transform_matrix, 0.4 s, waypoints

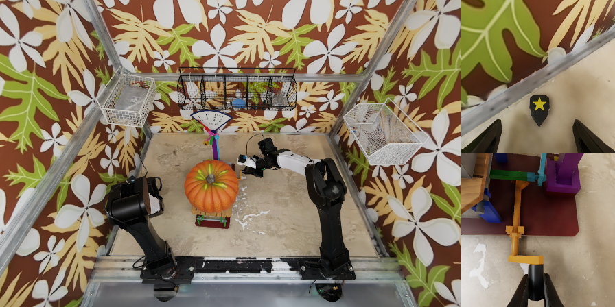R 430 -15 51, 14 62 -77, 99 -9 11, 15. L 325 511 30, 51 70 -50, 81 -59 0, 75. Camera -118 66 881, 63 0 -78, 0 -100 0
right matrix: 0.004 0.990 0.142 0.430 0.775 -0.093 0.625 -0.015 0.632 0.108 -0.768 0.051; gripper: 0.015
left matrix: 0.291 0.808 0.513 0.325 0.404 -0.590 0.699 0.511 0.867 0.003 -0.498 0.030; gripper: 0.075

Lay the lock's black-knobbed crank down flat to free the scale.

right matrix: 0.096 0.995 0.033 0.438 0.756 -0.094 0.647 -0.014 0.647 -0.037 -0.761 0.042; gripper: 0.014
left matrix: 0.294 0.807 0.513 0.326 0.403 -0.591 0.698 0.510 0.867 0.002 -0.499 0.029
